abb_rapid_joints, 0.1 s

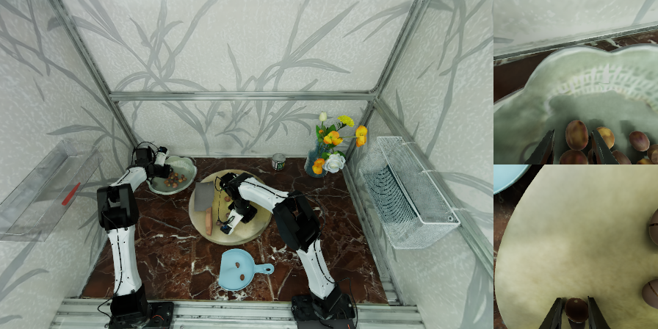R joints 39 124 99 -66 0 -100, 316 -46 61, -2 -2 -100, 66 75 -2, 27. L joints 9 143 114 -20 16 18, 624 340 47, 65 -21 -73, -29 -96 1, 35. Camera -112 -62 888, 67 -1 -75, -3 -100 -2
T_ROB_R: MoveAbsJ [39.3,124.1,99.2,-66.4,0.2,-100.0], vmax, fine, tool0;
T_ROB_R: g_MoveTo 26.9;
T_ROB_L: MoveAbsJ [8.6,142.6,113.8,-20.3,16.1,17.8], vmax, fine, tool0;
T_ROB_L: g_MoveTo 35.2;

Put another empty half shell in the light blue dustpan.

T_ROB_R: MoveAbsJ [39.0,124.2,99.0,-65.8,0.0,-99.8], vmax, fine, tool0;
T_ROB_R: g_MoveTo 20.4;
T_ROB_L: g_MoveTo 34.6;
